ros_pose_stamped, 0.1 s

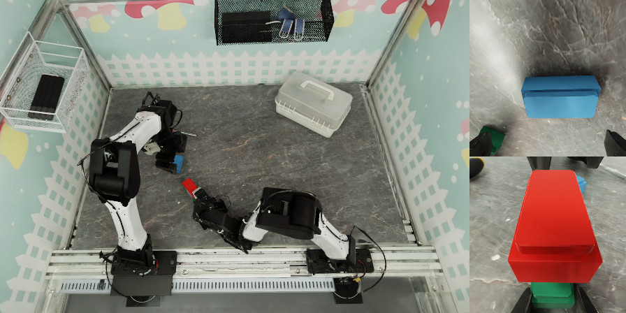R 203 140 13, 72 60 -36, 64 -77 2, 31. L 341 223 55, -6 -13 -99, 97 -24 -3, 89. Camera -165 4 948, 50 1 -86, -1 -100 -2
right_pose: {position: {x: 0.2027, y: 0.1405, z: 0.0126}, orientation: {x: -0.773, y: -0.286, z: -0.535, w: 0.187}}
right_gripper: {position: 0.0307}
left_pose: {position: {x: 0.3409, y: 0.2234, z: 0.0552}, orientation: {x: 0.784, y: 0.617, z: -0.065, w: 0.035}}
left_gripper: {position: 0.0893}

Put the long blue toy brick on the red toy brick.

right_pose: {position: {x: 0.2028, y: 0.1406, z: 0.0130}, orientation: {x: -0.773, y: -0.285, z: -0.535, w: 0.188}}
right_gripper: {position: 0.0000}
left_pose: {position: {x: 0.3495, y: 0.2296, z: 0.0360}, orientation: {x: 0.770, y: 0.634, z: -0.058, w: 0.041}}
left_gripper: {position: 0.0897}
